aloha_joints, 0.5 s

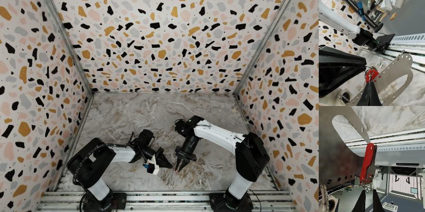R joints 41 101 75 -83 -48 55, 112 -43 146, -65 41 -64, -43 -89 -13, 12. L joints -39 95 33 21 77 87, 129 -7 124, -47 -87 -14, -55 42 -72, 1. Camera -121 57 875, 64 -1 -76, 0 -100 2
[-0.681, 1.654, 0.578, 0.363, 1.346, 1.514, 0.02, 0.708, 1.763, 1.307, -1.450, -0.836, 0.952, 0.13]

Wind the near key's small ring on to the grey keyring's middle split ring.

[-0.682, 1.660, 0.586, 0.357, 1.343, 1.516, 0.00, 0.702, 1.764, 1.316, -1.436, -0.842, 0.939, 0.12]
